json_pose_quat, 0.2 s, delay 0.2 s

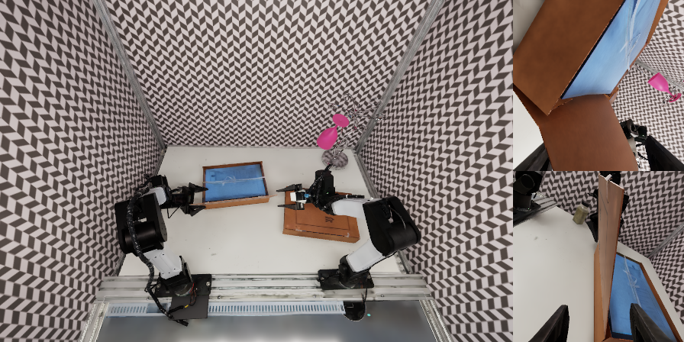R 271 -68 165, 4 99 -16, 86 5 50, 53. L 318 252 107, 37 -81 -47, 59 -18 78, 80. Camera -172 59 889, 63 -4 -78, -4 -100 2
{"right": {"position": [0.271, -0.068, 0.165], "rotation": [0.310, -0.388, -0.654, -0.570], "gripper": 0.053}, "left": {"position": [0.318, 0.252, 0.107], "rotation": [0.517, 0.769, 0.376, -0.015], "gripper": 0.080}}

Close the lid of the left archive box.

{"right": {"position": [0.300, -0.024, 0.181], "rotation": [0.349, -0.407, -0.639, -0.551], "gripper": 0.040}, "left": {"position": [0.317, 0.253, 0.104], "rotation": [0.512, 0.771, 0.379, -0.016]}}
